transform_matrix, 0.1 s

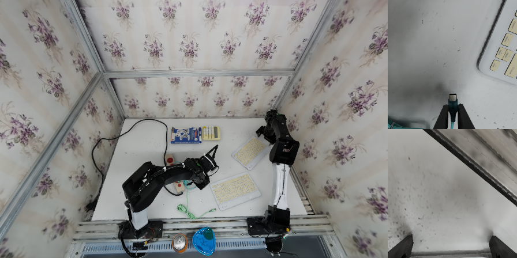R 516 -456 14, 9 -13 -99, -80 -60 1, 90. L 217 9 38, 14 -18 -97, -80 -60 -1, 9. Camera -131 71 892, 65 -3 -76, -3 -100 1
right matrix: 0.592 -0.801 0.089 0.516 -0.790 -0.599 -0.131 -0.456 0.158 0.007 -0.987 0.014; gripper: 0.090
left matrix: 0.587 -0.797 0.145 0.217 -0.777 -0.604 -0.178 0.009 0.229 -0.008 -0.973 0.038; gripper: 0.009

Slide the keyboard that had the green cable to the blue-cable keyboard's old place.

right matrix: 0.593 -0.805 0.029 0.495 -0.804 -0.593 -0.043 -0.434 0.052 0.002 -0.999 0.013
left matrix: 0.587 -0.797 0.144 0.217 -0.777 -0.604 -0.177 0.009 0.228 -0.008 -0.974 0.038; gripper: 0.000
